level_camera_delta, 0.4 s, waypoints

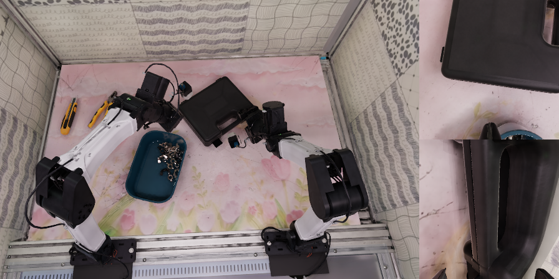R 127 869 433, -44 66 61, -39 -75 53, 72. L -107 780 403, 36 86 35, 69 1 -73, 0. Camera 924, 0 92 38, 100 0 0

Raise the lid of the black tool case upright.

R463499476472499479483
